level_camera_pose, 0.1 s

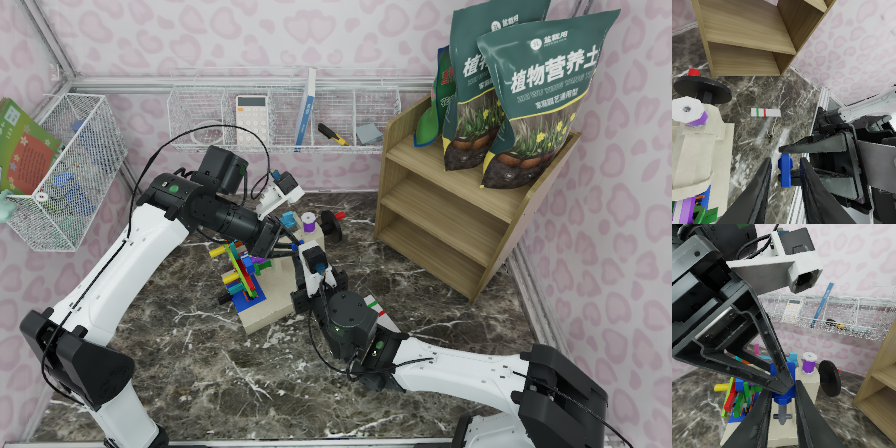R -68 583 410, -44 -4 90, 90 -1 44, 23. L -79 567 422, 79 61 1, 38 -48 -79, 27. Camera 879, -1 77 64, 100 1 0
R483646352456496590590499544023 L480642355579561501538452421027

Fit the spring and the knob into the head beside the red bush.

R483646352456496590590499544000 L480642355579561501538452421024
